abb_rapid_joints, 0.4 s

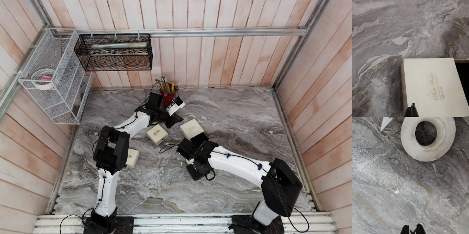R joints 52 95 67 -59 3 22, 195 -75 76, 7 1 -100, 49 -87 3, 9. L joints -22 128 96 -18 40 22, 470 -2 83, 21 -77 -60, -88 -41 22, 0. Camera -105 7 968, 56 1 -83, -1 -100 -2
T_ROB_R: MoveAbsJ [51.6,94.9,67.3,-58.5,3.4,22.1], vmax, fine, tool0;
T_ROB_R: g_MoveTo 9.1;
T_ROB_L: MoveAbsJ [-21.6,128.0,95.6,-18.3,40.3,21.7], vmax, fine, tool0;
T_ROB_L: g_MoveTo 0.0;

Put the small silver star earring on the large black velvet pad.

T_ROB_R: MoveAbsJ [43.5,97.2,73.3,-54.3,3.3,12.9], vmax, fine, tool0;
T_ROB_R: g_MoveTo 6.6;
